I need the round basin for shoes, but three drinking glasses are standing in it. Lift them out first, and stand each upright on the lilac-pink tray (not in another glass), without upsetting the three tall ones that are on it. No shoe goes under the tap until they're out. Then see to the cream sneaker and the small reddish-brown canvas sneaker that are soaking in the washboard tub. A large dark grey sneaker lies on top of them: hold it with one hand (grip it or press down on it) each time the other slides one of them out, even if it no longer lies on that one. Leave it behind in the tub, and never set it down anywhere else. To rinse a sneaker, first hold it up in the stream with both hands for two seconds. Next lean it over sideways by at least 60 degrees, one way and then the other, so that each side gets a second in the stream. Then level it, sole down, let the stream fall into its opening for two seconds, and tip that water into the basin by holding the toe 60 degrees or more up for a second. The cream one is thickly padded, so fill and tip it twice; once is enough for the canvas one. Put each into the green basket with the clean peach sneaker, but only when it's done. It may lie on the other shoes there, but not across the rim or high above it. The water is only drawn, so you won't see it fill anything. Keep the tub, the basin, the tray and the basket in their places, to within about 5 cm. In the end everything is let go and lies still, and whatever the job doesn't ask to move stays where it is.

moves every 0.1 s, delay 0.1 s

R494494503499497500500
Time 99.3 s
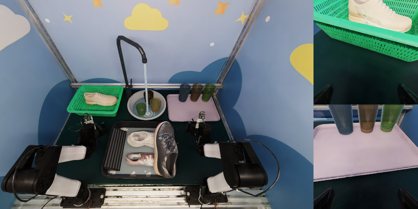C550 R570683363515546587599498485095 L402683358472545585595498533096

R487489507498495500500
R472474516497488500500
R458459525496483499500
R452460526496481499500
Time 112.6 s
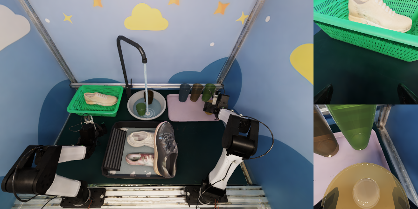C550 R602680395517568571597502475081 L402683358472546584595498533096

R503505499
R503505499
R502505498500503500516
R502505498500503500516
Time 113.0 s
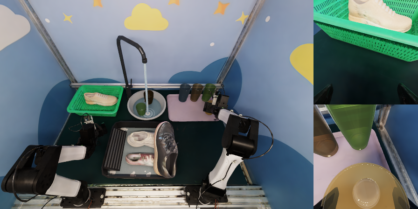C550 R602680395518568571597501474085 L402683358472546584595498533096

R501505498500502500511
R500505498
R499505498
R499503499
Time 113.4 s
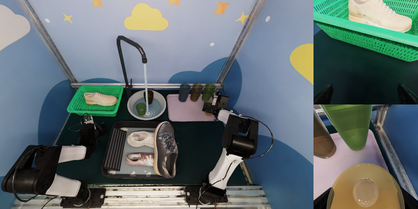C550 R603680395520567572596501472095 L402683358472546584595498533096

R498503499
R499502499
R499502499
R499502499
R499502499
R499502499
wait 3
R499492495
R498483492
R491465485499499500500
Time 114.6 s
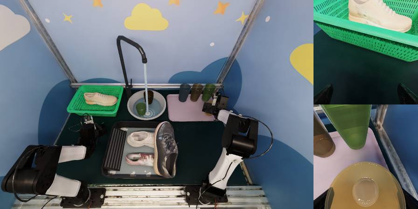C550 R603682394519569570596501472095 L402683358472546584595498533096

R484444481501497500500
R471431483503495499500
R459432486504492499500
R451452491502490500500
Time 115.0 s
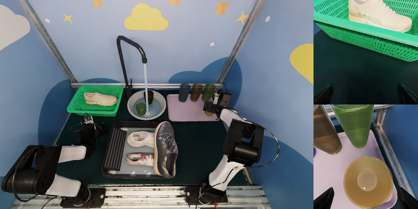C550 R597667389517568571597501475095 L402683358472546584595498533096

R451467494500490500500
R455474496500490500500
R468475498502493500500
R468471500504493500500
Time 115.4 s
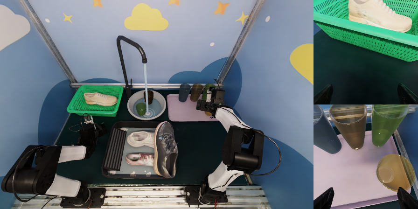C550 R581665388509571569599501487095 L402683358472546584595498533096

R465468501505493500500
R457467502506491500500
R465468502506493500500
R466470503506493500500
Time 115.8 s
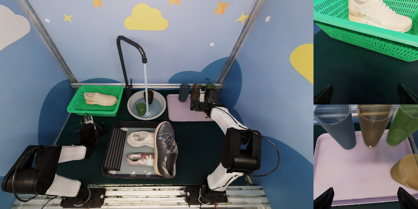C550 R569663387502572569600502496095 L402683358472546584595498533096

R464471503506493500500
R458472503506492500500
R464472503507493500500
R466473503507494500500
